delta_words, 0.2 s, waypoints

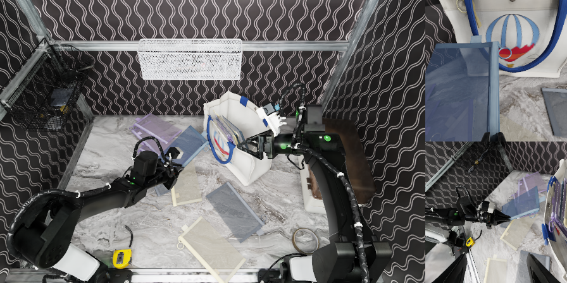R 102 548 437, -87 38 31, 48 54 69, 69. L -121 767 492, 58 51 63, 69 10 -71, 10. Camera 885, 0 78 63, 100 0 0

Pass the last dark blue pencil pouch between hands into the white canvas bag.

R left 3 up 2 near 17 tipnear 3 ccw 2 tipleft 3 open 1 L right 24 up 60 near 21 tipaway 10 ccw 1 tipright 6 close 10
